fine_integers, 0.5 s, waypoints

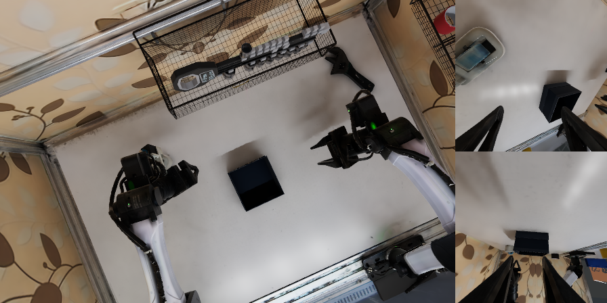R 385 -192 113, 4 60 -80, -100 1 -4, 41. L 478 180 130, 5 -41 -91, 13 -90 41, 83. Camera 451 61 976, 5 -3 -100, -40 -91 0
38523,-19241,11279,-18452,18315,5693,4074,47834,18024,12956,27125,1978,282,8331

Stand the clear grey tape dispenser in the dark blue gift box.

38522,-19241,11280,-18452,18315,5693,3980,49316,23219,11249,28843,-3967,1467,8375
